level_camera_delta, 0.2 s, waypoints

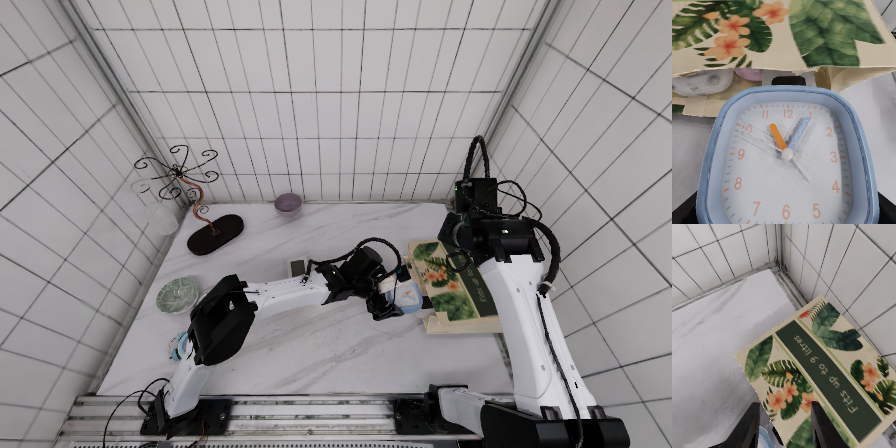R 302 485 383, 35 72 60, 87 0 -50, 36. L 168 698 318, 79 61 1, 8 -9 -99, 85. Camera 800, 0 76 65, 100 0 0

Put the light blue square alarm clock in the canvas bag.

R500500500500500500500 L503506501499499502496
